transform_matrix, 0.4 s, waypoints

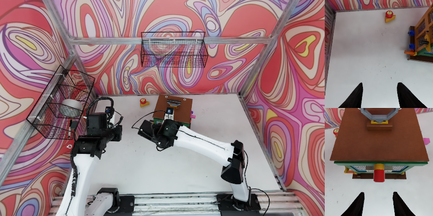R 287 31 242, 70 -16 -69, -22 -97 -1, 43. L 280 287 257, 69 -4 -72, -6 -100 0, 49. Camera -119 63 905, 63 -1 -77, -2 -100 -1
right matrix: 0.674 -0.224 0.704 0.287 -0.159 -0.975 -0.158 0.031 0.721 -0.005 -0.693 0.242; gripper: 0.043
left matrix: 0.720 -0.058 0.691 0.280 -0.043 -0.998 -0.039 0.287 0.692 -0.002 -0.722 0.257; gripper: 0.049

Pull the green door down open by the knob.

right matrix: 0.674 -0.233 0.701 0.322 -0.166 -0.972 -0.163 0.022 0.720 -0.007 -0.694 0.205; gripper: 0.042
left matrix: 0.721 -0.057 0.690 0.280 -0.043 -0.998 -0.037 0.288 0.691 -0.003 -0.723 0.257; gripper: 0.050
